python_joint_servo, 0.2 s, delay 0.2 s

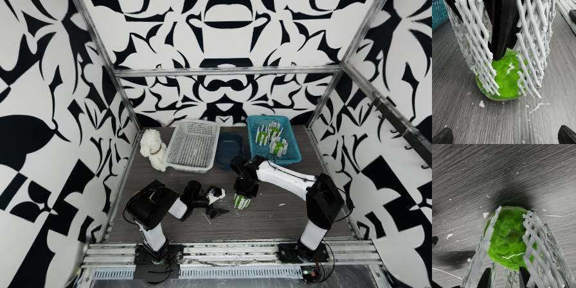R joints 44 102 77 -64 -6 66, 224 -61 87, -6 10 -99, -38 -92 -7, 27. L joints -33 101 20 54 45 21, 209 21 48, 12 -93 -35, -99 -13 1, 87. Camera -127 63 907, 63 0 -78, -1 -100 0
right.servo_j([0.770, 1.776, 1.349, -1.119, -0.109, 1.159])
right.gripper.move(0.027)
left.servo_j([-0.569, 1.762, 0.343, 0.942, 0.792, 0.360])
left.gripper.move(0.087)

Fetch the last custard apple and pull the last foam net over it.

right.servo_j([0.811, 1.822, 1.390, -1.166, -0.031, 1.204])
right.gripper.move(0.028)
left.gripper.move(0.088)
